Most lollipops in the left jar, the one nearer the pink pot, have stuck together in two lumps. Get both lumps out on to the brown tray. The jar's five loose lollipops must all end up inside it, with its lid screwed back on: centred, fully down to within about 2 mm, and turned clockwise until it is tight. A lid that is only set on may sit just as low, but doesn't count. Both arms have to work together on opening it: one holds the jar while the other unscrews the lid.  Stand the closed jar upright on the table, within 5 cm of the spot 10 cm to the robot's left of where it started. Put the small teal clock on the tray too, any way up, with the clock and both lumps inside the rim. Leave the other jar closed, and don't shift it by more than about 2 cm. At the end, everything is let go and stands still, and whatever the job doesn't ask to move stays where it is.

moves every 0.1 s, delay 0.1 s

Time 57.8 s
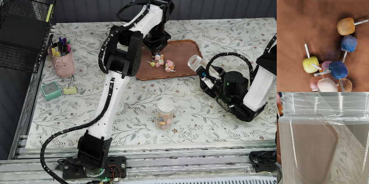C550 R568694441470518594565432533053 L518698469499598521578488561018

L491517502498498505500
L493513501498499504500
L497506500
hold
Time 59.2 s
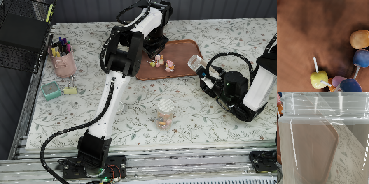C550 R568694441470518594565432533053 L515703470493598519577493563018

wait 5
L494507504
L489514508
L485519509
L488523507
L494523504
L500522502
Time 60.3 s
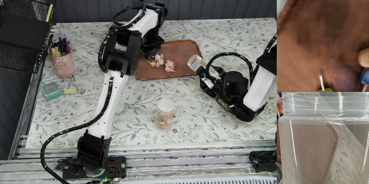C550 R568694441470518594565432533053 L511707473493598520576492564018

L502518500
L502517500
L502517499
L502517499
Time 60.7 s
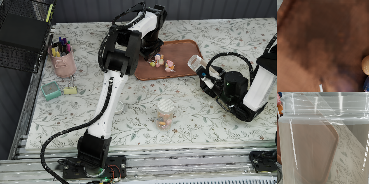C550 R568694441470518594565432533053 L511709473494598521576491564018

L501519497
L501520498
L501519497
L501516498
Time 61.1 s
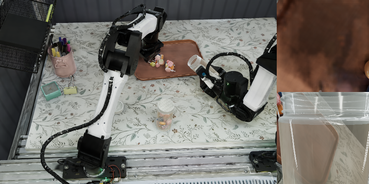C550 R568694441470518594565432533053 L511711473494598521576491564018

L501514497
L501514497
L500514496
L500514496
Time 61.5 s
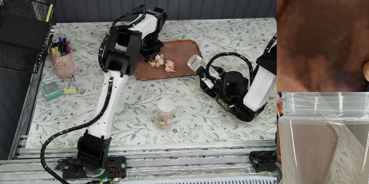C550 R568694441470518594565432533053 L512711474494597522576490564018

L500513496
L501510497
L501505498
L501504498499500499495
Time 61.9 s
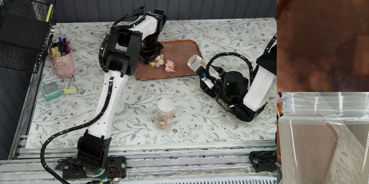C550 R568694441470518594565432533053 L511714473494598520577492563018

L501503498499500499495
L500503498499500499495
L500502498499500500495
L500502498499500500495
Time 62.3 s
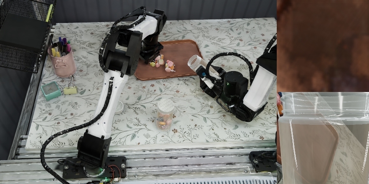C550 R568694441470518594565432533053 L511714473493598520577492563012

L501502498499500500495
L501502499499500499495
hold
hold
